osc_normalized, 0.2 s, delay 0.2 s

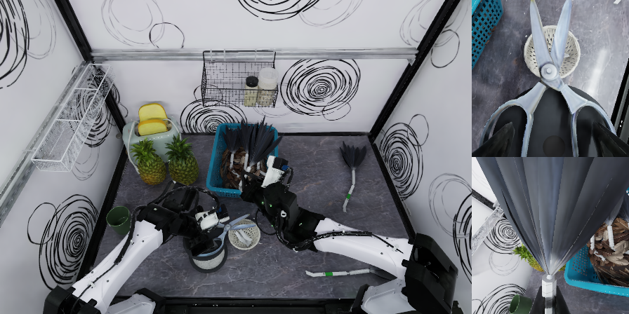R 329 31 285, 87 46 -17, 22 -68 -70, 10. L 207 142 149, 16 -49 -86, -94 -33 1, 80. Camera -123 60 929, 63 0 -78, -1 -100 0

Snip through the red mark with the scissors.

[0.089, 0.057, -0.094, -0.172, 0.162, 0.008, 1.00, -0.005, 0.004, 0.029, 0.002, 0.003, 0.000, -0.39]
